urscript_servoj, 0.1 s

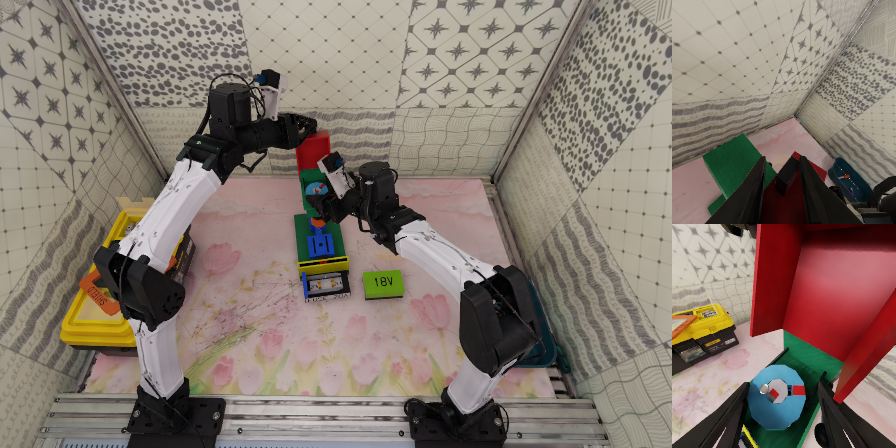R joints 28 98 77 2 -21 -8, 435 -1 278, 61 73 -31, 77 -64 0, 71. L joints -22 115 127 -29 23 -16, 511 30 410, 66 -70 -26, -60 -70 39, 35. Camera -120 -50 883, 60 2 -80, 2 -100 0
servoj([0.4952, 1.7125, 1.3425, 0.0389, -0.3622, -0.1359]) # right
rq_move(61) # right
servoj([-0.3921, 2.0080, 2.2126, -0.5020, 0.4036, -0.2764]) # left
rq_move(157) # left

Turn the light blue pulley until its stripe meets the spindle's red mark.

servoj([0.4892, 1.7130, 1.3440, 0.0307, -0.3514, -0.1416]) # right
rq_move(56) # right
servoj([-0.3913, 2.0219, 2.2457, -0.5470, 0.4081, -0.2789]) # left
rq_move(160) # left
